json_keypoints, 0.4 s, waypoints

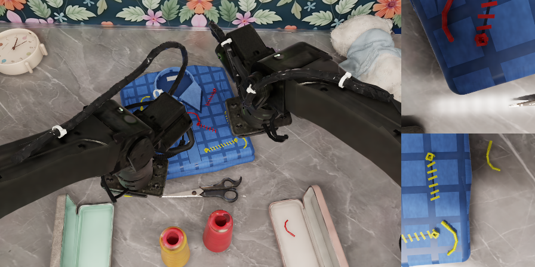R 384 -106 115, 33 -1 -95, 19 -98 8, 14. L 279 107 65, 17 9 -98, -12 -99 -11, 2. Camera 1 -3 702, 52 -1 -85, 0 -100 1
{"right": {"points": [345.0, -103.8, 228.2, 380.9, -88.8, 113.4, 387.5, -122.3, 116.2]}, "left": {"points": [258.4, 95.7, 183.2, 277.5, 96.0, 64.3, 280.1, 117.5, 66.7]}}

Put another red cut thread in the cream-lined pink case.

{"right": {"points": [382.5, -33.5, 200.7, 421.0, -0.4, 90.6, 433.3, -32.1, 90.6]}, "left": {"points": [190.7, 146.1, 178.5, 211.2, 161.1, 60.8, 209.6, 180.6, 64.7]}}
